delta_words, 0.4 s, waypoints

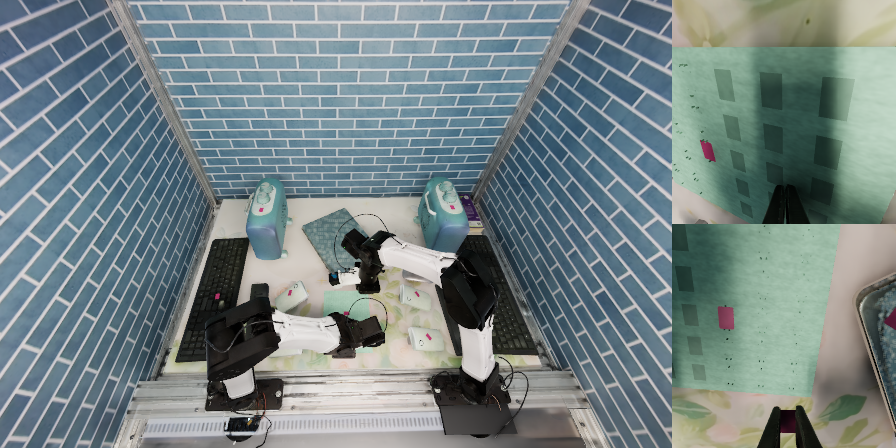R 87 824 411, -10 100 -3, -8 2 100, 11. L 24 869 283, 2 91 41, 1 41 -91, 0. Camera 884, 0 77 64, 100 0 0

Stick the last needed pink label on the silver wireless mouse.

R right 65 up 28 away 25 tipaway 2 ccw 8 tipright 1 close 11 L down 7 near 4 tipnear 2
